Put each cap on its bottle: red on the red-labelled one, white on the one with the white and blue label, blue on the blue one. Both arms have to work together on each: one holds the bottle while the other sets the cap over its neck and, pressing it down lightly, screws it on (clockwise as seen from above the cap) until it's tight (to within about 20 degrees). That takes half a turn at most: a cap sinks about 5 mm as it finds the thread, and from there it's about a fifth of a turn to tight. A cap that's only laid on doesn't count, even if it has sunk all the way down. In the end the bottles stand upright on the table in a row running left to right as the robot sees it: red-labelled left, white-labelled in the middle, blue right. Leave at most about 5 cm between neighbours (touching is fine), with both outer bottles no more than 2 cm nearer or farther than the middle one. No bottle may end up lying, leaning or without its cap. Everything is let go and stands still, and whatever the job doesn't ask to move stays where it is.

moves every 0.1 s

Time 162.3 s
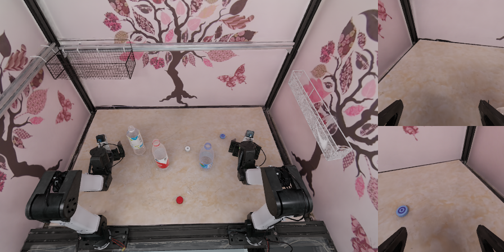C550 R567697386523535591597502475093 L397697382474528592596502527092

R493500505497497499480 L502501502501505499500
R487500509493493498480 L505502504502510499500
R475498518487488496470 L508503505504518498500
R465496524483483494480 L512504506506525498500
R454498527477477493489 L518501504509533497500
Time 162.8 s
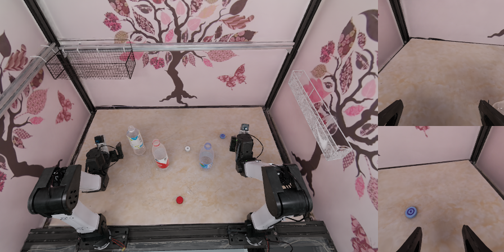C550 R561693393515542589599498484054 L396701383487528595599498514092

R449506525470474491500 L525497502512540497500
R445514521465471489500 L534491496515546497500
R442518516462468488500 L541488491517550497500
R439522505460466488500 L547483487519550498500
R437524496459465487500 L548480484520549499500
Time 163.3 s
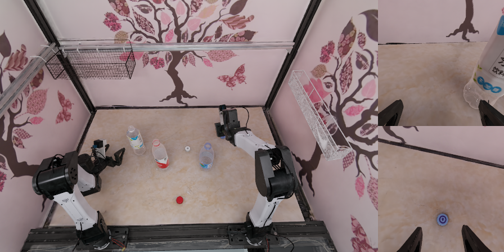C550 R539690409493569572597487522054 L405703382535517592594490466092

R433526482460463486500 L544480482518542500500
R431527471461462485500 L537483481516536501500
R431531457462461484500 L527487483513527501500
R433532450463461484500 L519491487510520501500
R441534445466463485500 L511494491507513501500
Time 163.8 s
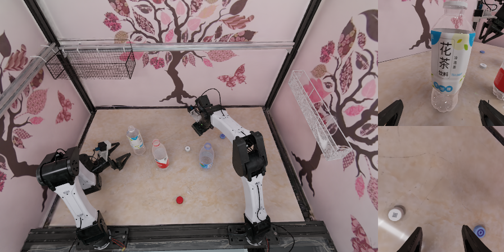C550 R509696406482592536573488567054 L416700377566504575575496434092

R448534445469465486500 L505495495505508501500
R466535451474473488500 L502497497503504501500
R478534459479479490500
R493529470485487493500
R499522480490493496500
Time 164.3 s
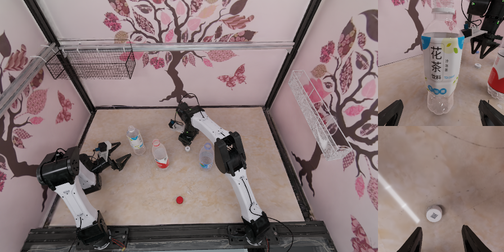C550 R494707395487599510549498587054 L417698376569502572572498431092

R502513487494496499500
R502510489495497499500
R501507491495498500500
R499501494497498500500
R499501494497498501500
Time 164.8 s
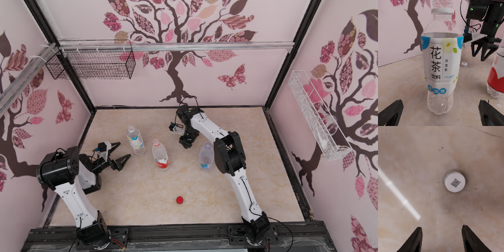C550 R495710393489599507548499588054 L417698376570502572572499430092

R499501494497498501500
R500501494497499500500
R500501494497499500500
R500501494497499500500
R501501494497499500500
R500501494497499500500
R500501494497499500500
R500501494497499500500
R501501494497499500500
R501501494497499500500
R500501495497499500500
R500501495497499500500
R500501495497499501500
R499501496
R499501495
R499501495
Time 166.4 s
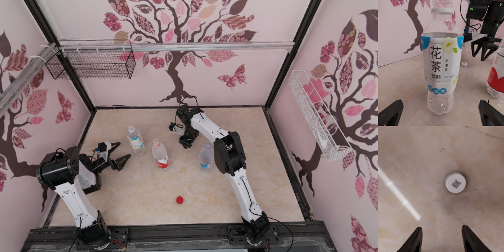C550 R495710393488599507548500588054 L417698376569502572572499431092

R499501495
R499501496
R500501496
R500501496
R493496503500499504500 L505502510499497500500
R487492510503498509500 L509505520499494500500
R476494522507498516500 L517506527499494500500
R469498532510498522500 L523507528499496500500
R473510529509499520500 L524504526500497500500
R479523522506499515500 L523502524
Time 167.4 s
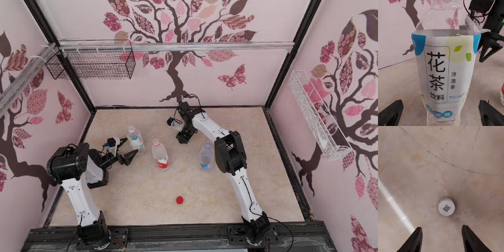C550 R488710401471594515547500588054 L425700385568502573573501432092

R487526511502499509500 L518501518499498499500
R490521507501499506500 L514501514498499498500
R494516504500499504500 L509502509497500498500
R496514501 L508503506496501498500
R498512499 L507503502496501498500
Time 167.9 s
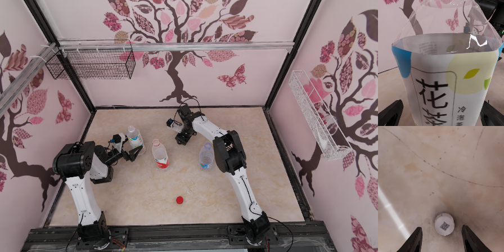C550 R485714403465592518547500588054 L429700390569501573573502431092

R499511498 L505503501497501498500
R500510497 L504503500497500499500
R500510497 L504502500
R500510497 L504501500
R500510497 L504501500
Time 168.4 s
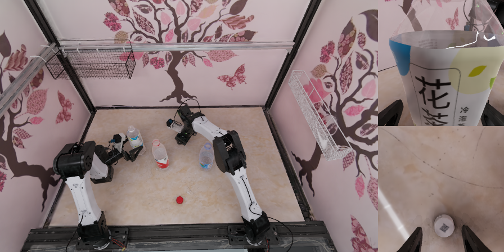C550 R485715404465592519547500588054 L429701390569502573573501431092

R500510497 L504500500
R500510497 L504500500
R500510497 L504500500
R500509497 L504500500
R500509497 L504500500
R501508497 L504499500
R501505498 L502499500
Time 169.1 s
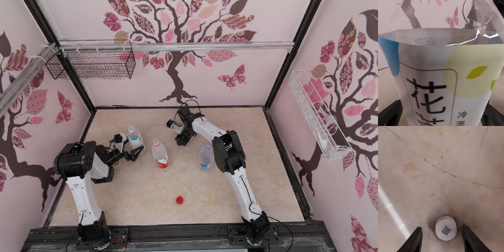C550 R485716403465592517546501589054 L430701390569503572572500431092

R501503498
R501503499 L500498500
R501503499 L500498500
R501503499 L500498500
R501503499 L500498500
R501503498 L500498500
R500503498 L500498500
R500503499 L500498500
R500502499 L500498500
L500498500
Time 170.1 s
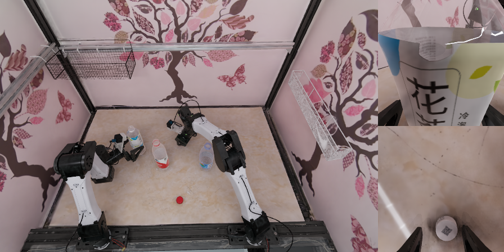C550 R485717403465592516546502589054 L430701390569503573573499431092

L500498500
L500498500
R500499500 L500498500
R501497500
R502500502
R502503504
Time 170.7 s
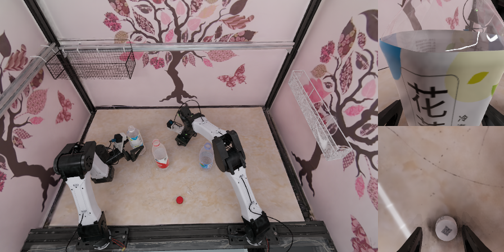C550 R485717403464592516547502588054 L430701390569503573573499431092

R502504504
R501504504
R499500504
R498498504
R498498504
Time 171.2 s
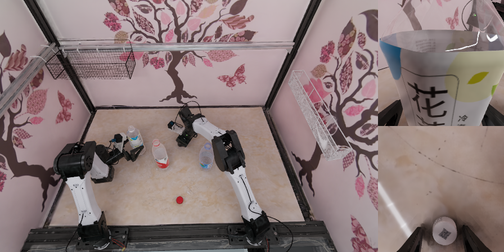C550 R486720403465592515547503588054 L430701390569503573573499431092

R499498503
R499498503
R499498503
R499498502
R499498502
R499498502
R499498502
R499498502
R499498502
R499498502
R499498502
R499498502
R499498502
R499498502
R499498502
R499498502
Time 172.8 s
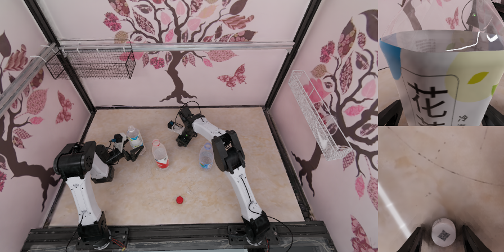C550 R486720404465592516546503588054 L430701390569503573573499431092

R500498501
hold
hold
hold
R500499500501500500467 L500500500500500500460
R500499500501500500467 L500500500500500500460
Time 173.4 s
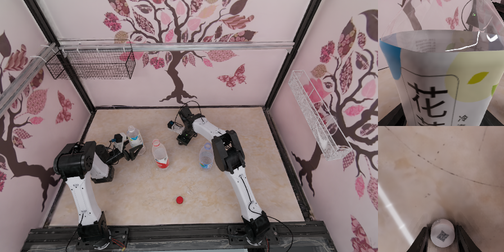C550 R486720404465592516546502589039 L430701390569503573573499431075

R500499500500500500482 L500500500500500500476
R501500499500500500492 L500500500500500500491
R501500498500500500492 L500500500500500500491
R501500498500500500492 L500500500500500500491
R501500498
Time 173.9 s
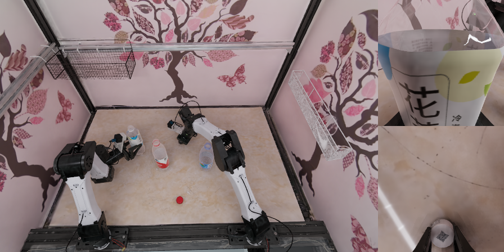C550 R485719405464592517546502589029 L430701390569503573573499431059

R501500497
R502489497 L500488500
R502478497 L500477500
R515466488501491499490 L511466508504503503490
R528457481503481498490 L522464515507507506490
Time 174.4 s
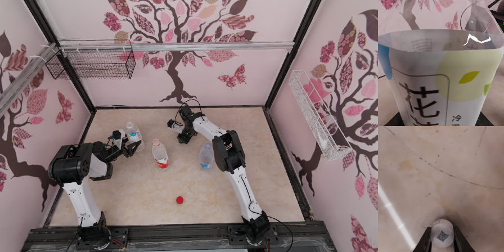C550 R486717405464592516545502589029 L430694390569502573573501431059

R541446476507469497490 L539477527511511511490
R545434477511460497490 L549489535513513515490
R538426480517455497490 L555501537515514517490
R531426480519452497490 L556513539515514518490
R521422482524453498490 L555520537515513520490
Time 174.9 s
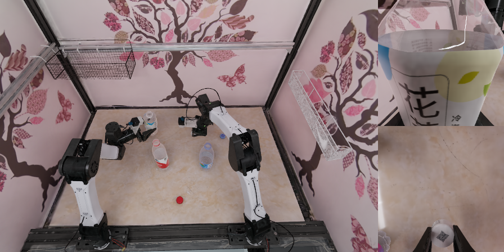C550 R503695402460591514500485599029 L452683406582499557554531422059

R515416483527454500490 L556519535516512521490
R506411479531457502490 L556515531517512522490
R501406479533459505490 L556514530517511522490
R491413477532463505490 L547519525514509521490
R482419478532466505490 L539523521511507519490
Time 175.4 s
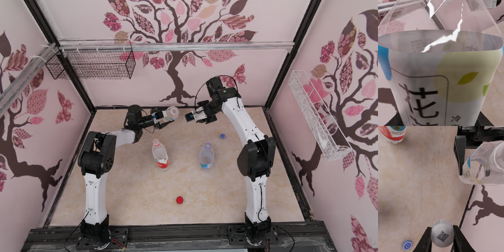C550 R504663400447581526458448574029 L475680419589506544531562428059

R477446485525473504490 L526526515506504515490
R476469492519480503490 L517525512503503512490
R479487498511487502490 L508523507500502508490
R484496501506492501490 L503520505499501505490
R489501503503496501490 L501517503499500503490
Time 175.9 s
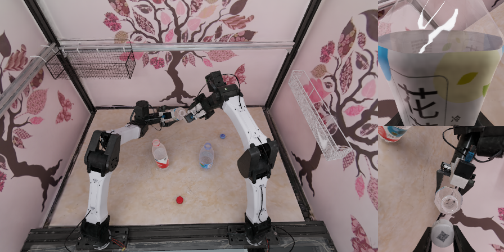C550 R498654399439573529447434553029 L480683422590514542522569431059

R490505503 L501515503
R492504500 L502514503
R493503498 L502514503
R494503497 L502514502
R495504496 L502514502
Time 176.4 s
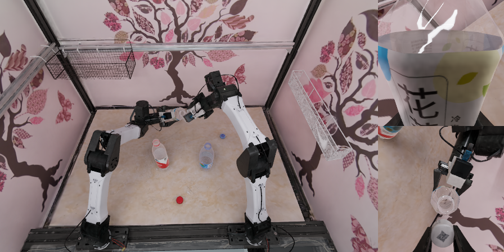C550 R497654401438572531447433551029 L480683422589514542522569431059

R495504496 L502514502
R495503496 L502514502
R495503495 L502514502
R495503495 L502511502
R495503495 L502505501
R495503495 L501499501
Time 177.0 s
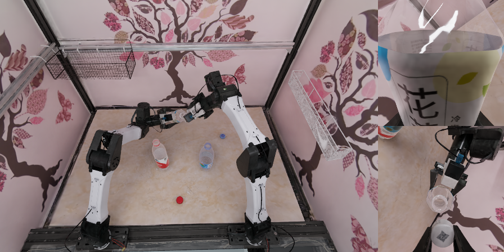C550 R497654401438572531446433551029 L481687422589516542521568429059

R495503495 L501495501
R496503496 L501495501
R497503497 L501496501
R499502498 L501496501
R499502498 L501496501
R499502498 L501496501
R499502498 L501496501
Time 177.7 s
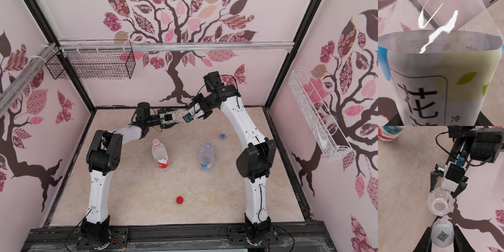C550 R496654400438573530446433551029 L481687422589516542521568429059

R499502498 L500497501
R499502498 L500498501
R499501498
hold
hold
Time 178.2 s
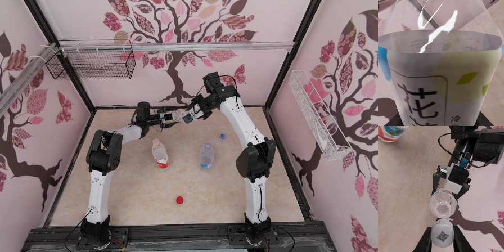C550 R496655400438573529446434551029 L481686422590516542521568430059

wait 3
R496501500
R492504500
R488507500
R487507500
R490507505
R494507509
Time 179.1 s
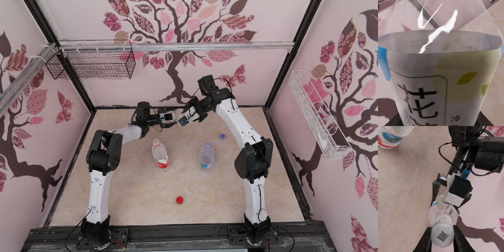C550 R490658398437573527445433551029 L481686422590516542521568430059

R498506511501503499490
R500508511501503498490
R501508509
R502504507
R502502506
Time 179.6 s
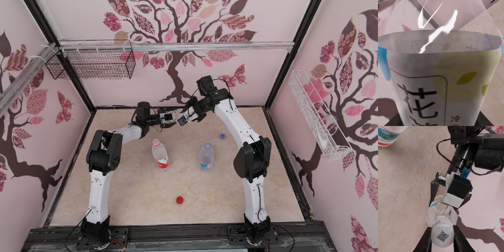C550 R489660400437572527446433551029 L481686422590516542521568430059

R503502505
R503502505
R503503505
R503503505
R503503505
R503503505
R503503505
R502502504
R502502503
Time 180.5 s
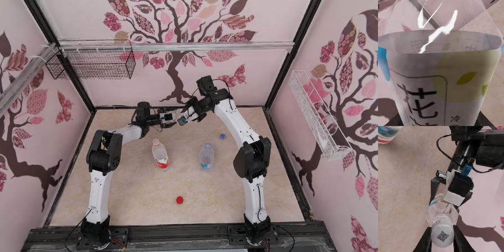C550 R490660401438573529446434551029 L481686422590516542521568430059

R501500502
hold
hold
hold
hold
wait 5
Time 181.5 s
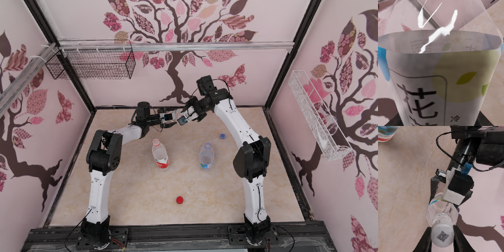C550 R490660401438573529446434551029 L481686422590516542521568430059

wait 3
R499502501
R498505504
R497507506
R496508507
R496507507
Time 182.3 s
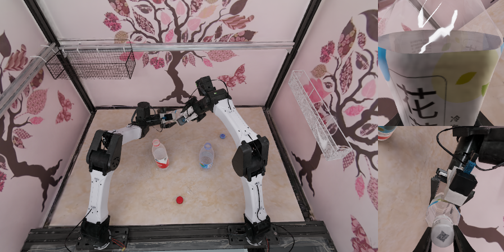C550 R489662403439574529445434552029 L481687422589516542521568430059

R496506507
R496506507498505506490 L500497499
R496506507495511511490 L501496499
R496506506492516515490 L502496498
R498502504491519518490 L506491496502502499490
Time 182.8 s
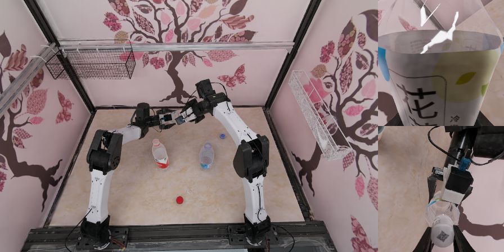C550 R489665404436570532456433560029 L479690423588519543521566428059

R498498503491520519490 L507486496503503498490
R498497503491521520490 L507484496504503498490
R498497504490521520490 L507484496504503498490
R498497504490521520490 L507483496504503497490
R498497504490521520490 L507483496504503497490
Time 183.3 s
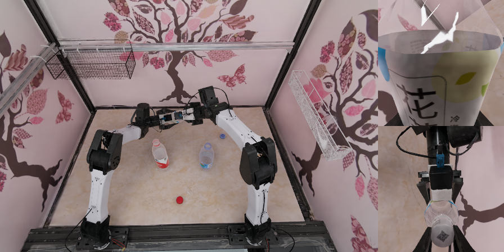C550 R489665405431560541488435575029 L479691423588519543521566428059

R498497503490521520490 L507483496504503497490
R498498503491522520490 L508483495504503497490
R498498503491522519490 L508483495504503497490
R498498503491522519490 L508483495504503497490
R498498503491522519490 L508483495504503497490
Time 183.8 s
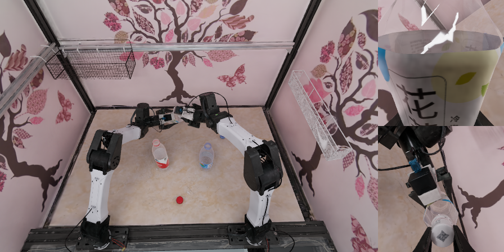C550 R489666405431550552522446581029 L478691424588519544522566428059

R499498502490522519490 L509483494504504497490
R499499501490522519490 L510483493504504497490
R500499501490522519490 L511483493504504497490
R500499501491522519490 L511483493504504497490
R501499501491522519490 L512483492504505497490
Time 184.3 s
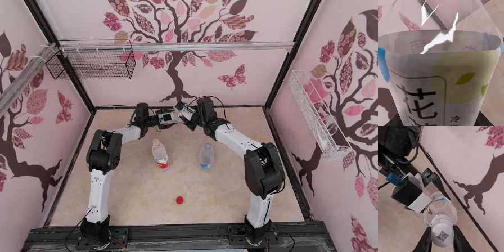C550 R488666406437543564553464577029 L477691424587520545522566428059

R501499500491522519490 L512483492504505497490
R501499500490522519490 L513483491504505497490
R502500499490522519490 L513482491504505497490
R503500499490522519490 L513483491504505497490
R503500498491522519490 L513483491504506497490
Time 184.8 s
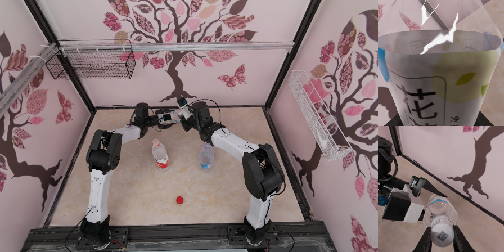C550 R488666406446539575577487562029 L477691424587520545522566428059

R503499498491522519490 L514482491504506497490
R503499498491521519490 L513483491504505497490
R503499498491521519490 L513483491504505497490
R503500499491521519490 L513483492504505497490
R503500499491521519490 L512484492504505497490
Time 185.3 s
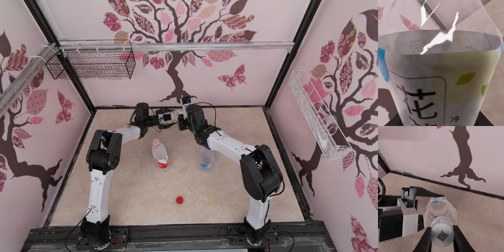C550 R488667406458538582590509542029 L478690424588519544522566428059

R503501500491522519490 L512484492504504498490
R502501501490522519490 L512484492503504498490
R501502501490522519490 L511485493503504498490
R501503501490521519490 L511486493503504498490
R501503502490523520490 L511486493503503498490
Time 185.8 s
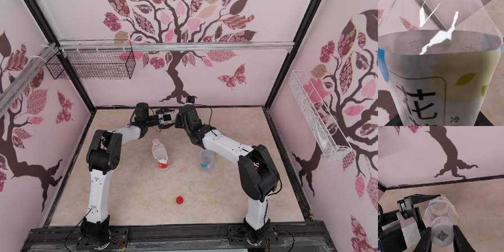C550 R488667405471542586593534514029 L478690424588518544521567429059

R502502502491523520490 L511486493502503498490
R502503502491524520490 L511486493502503498490
R502503502491524521490 L511486493502503498490
R502503502491524521490 L511486493502503498490
R503503502491525521490 L512486493502503498490
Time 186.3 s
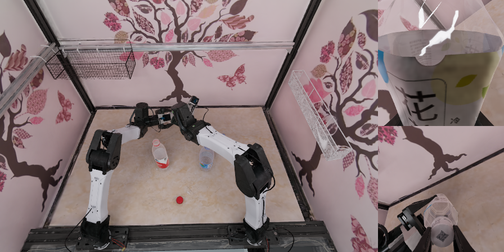C550 R487667405484549586584552486029 L477690424588518543521567429059

R504503502491525521490 L512486493502503498490
R504503502491526520490 L512486493503503498490
R504503502492526520490 L512486493503503498490
R504504502492526520490 L512486494503503498490
R505504501492526520490 L512487493503503499490
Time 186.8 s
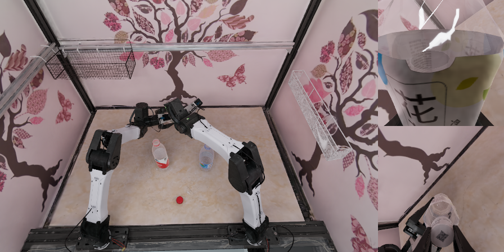C550 R487666405494558582564565459029 L477690424588518543522566428059

R505504502492526520490 L512486494503503499490
R505504502492526519490 L512486494504503499490
R505504502492526519490 L512486494504503499490
R505505501492526519490 L512487494504503499490
R500500500500500500490 L512486496505502499490
